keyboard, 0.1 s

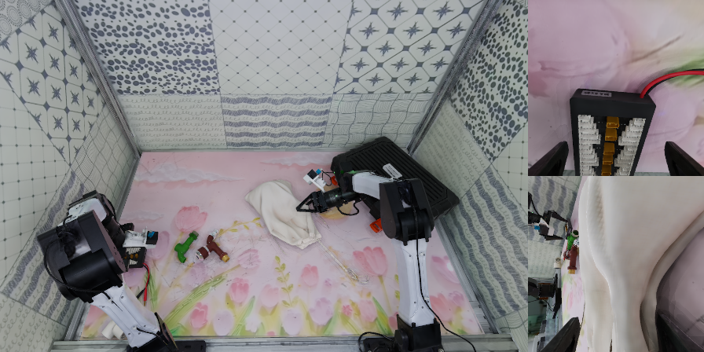R 134 843 555, -89 44 -10, 35 81 47, 70. L -419 848 388, 2 100 -4, 17 -4 -99, 86. Camera 883, 0 77 64, 100 0 0

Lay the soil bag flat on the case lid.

R> a1 L> f3
